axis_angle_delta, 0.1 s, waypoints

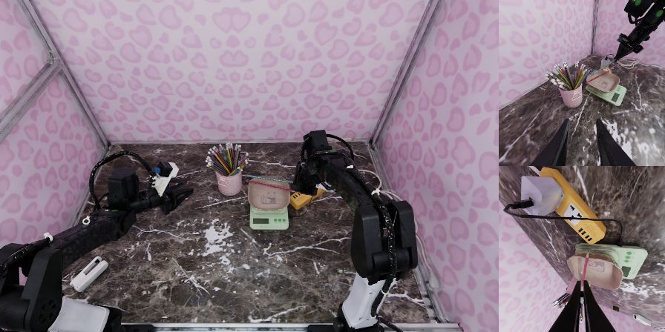R 420 -208 144, 40 22 -89, -91 21 -35, 5. L 369 137 193, 56 -77 -31, -81 -59 0, 38. Camera -132 -66 886, 64 2 -76, 1 -100 -2

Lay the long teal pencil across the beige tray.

right position: -1.3 0.2 -4.5; rotation: 0.61 0.71 -0.34 7.9; gripper: 0.1
left position: 0.0 0.0 0.1; rotation: 0.51 0.41 -0.76 0.7; gripper: 3.8
